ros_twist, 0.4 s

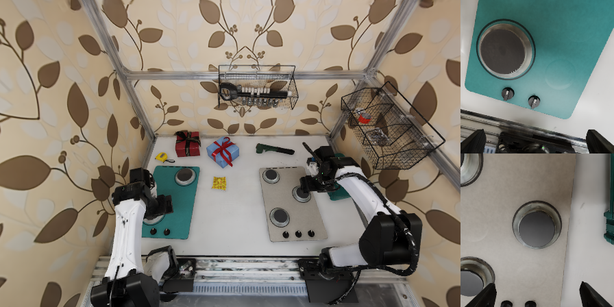R 283 -288 142, 18 1 -98, 6 -100 0, 80. L 172 351 169, 18 5 -98, 28 -96 0, 93. Camera -117 54 888, 63 1 -78, 1 -100 -1

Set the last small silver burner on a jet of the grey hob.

right_twist: {linear: {x: -0.049, y: -0.003, z: 0.012}, angular: {x: 0.00, y: 0.00, z: 0.00}}
right_gripper: {position: 0.080}
left_twist: {linear: {x: 0.000, y: 0.000, z: 0.000}, angular: {x: 0.00, y: 0.00, z: 0.00}}
left_gripper: {position: 0.093}
